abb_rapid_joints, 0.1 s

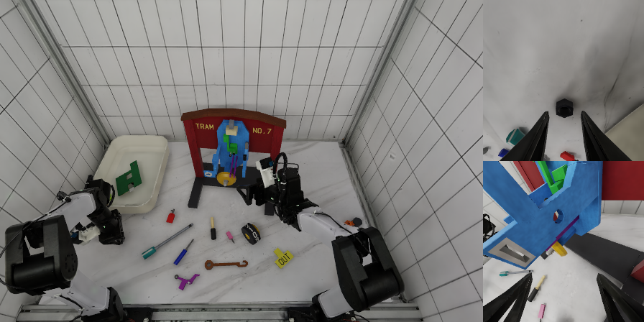R joints 19 87 45 17 -27 11, 381 -95 157, 61 69 -39, 59 -73 -35, 92. L joints 14 93 55 -52 0 -99, 254 370 27, -1 0 -100, 92 40 -1, 46. Camera -120 -62 880, 64 0 -76, 0 -100 0
T_ROB_R: MoveAbsJ [18.9,87.0,44.6,16.8,-27.0,10.5], vmax, fine, tool0;
T_ROB_R: g_MoveTo 91.7;
T_ROB_L: MoveAbsJ [14.0,93.3,54.7,-51.6,-0.3,-99.4], vmax, fine, tool0;
T_ROB_L: g_MoveTo 45.7;

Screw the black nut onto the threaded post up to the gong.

T_ROB_R: g_MoveTo 92.1;
T_ROB_L: MoveAbsJ [13.6,93.9,52.5,-48.5,-0.3,-99.5], vmax, fine, tool0;
T_ROB_L: g_MoveTo 46.6;
